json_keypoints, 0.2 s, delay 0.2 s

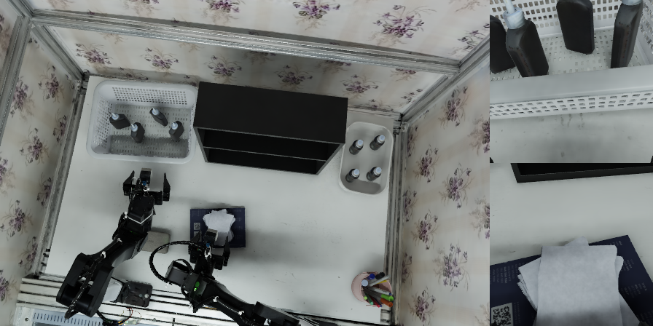R 223 39 74, 85 -4 -53, -4 -100 1, 83. L 375 285 78, 89 18 -41, 14 -98 -13, 94. Camera 157 -62 1481, 22 4 -97, 20 -98 1
{"right": {"points": [121.7, 43.6, 137.9, 225.2, 90.4, 73.7, 221.2, -12.2, 74.4]}, "left": {"points": [267.6, 262.9, 127.4, 382.9, 228.8, 70.7, 366.7, 341.1, 85.7]}}

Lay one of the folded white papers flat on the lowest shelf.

{"right": {"points": [125.8, 44.5, 122.8, 230.0, 89.7, 58.7, 224.2, -12.3, 58.7]}}
